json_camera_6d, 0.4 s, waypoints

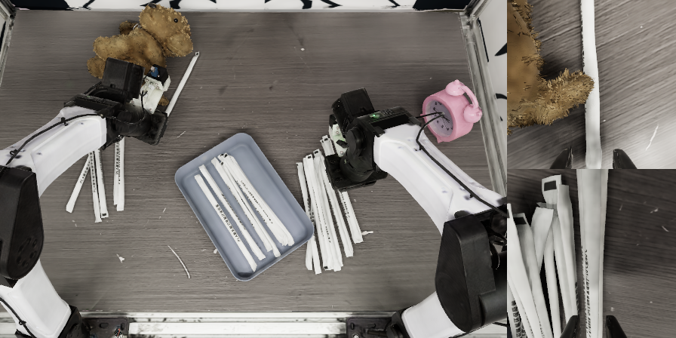R 186 25 828, 0 34 94, 97 -22 8, 16. L -213 -99 892, 16 -5 99, 91 39 -13, 27. Camera 843, 0 -32 -95
{"right": {"position": [0.186, 0.025, 0.828], "rotation": [-0.230, -0.917, 0.326, 0.973, -0.216, 0.078], "gripper": 0.016}, "left": {"position": [-0.213, -0.099, 0.892], "rotation": [0.377, -0.920, -0.110, 0.912, 0.389, -0.130], "gripper": 0.027}}

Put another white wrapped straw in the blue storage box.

{"right": {"position": [0.186, 0.025, 0.828], "rotation": [-0.230, -0.917, 0.326, 0.973, -0.216, 0.078], "gripper": 0.015}, "left": {"position": [-0.213, -0.093, 0.904], "rotation": [0.380, -0.920, -0.095, 0.911, 0.390, -0.134], "gripper": 0.027}}
